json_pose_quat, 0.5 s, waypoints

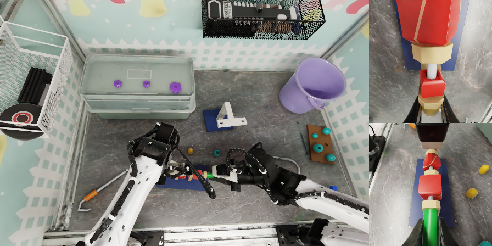R 210 28 85, 9 81 -57, 99 -10 1, 19. L 230 230 88, 0 7 -100, -100 9 1, 19. Camera 127 179 750, 40 -8 -91, -4 -100 7
{"right": {"position": [0.210, 0.028, 0.085], "rotation": [0.308, -0.657, -0.596, -0.344], "gripper": 0.019}, "left": {"position": [0.230, 0.230, 0.088], "rotation": [0.021, -0.673, 0.739, 0.026], "gripper": 0.019}}

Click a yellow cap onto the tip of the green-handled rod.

{"right": {"position": [0.212, 0.026, 0.084], "rotation": [0.307, -0.660, -0.593, -0.346], "gripper": 0.000}, "left": {"rotation": [0.028, -0.672, 0.739, 0.027], "gripper": 0.036}}
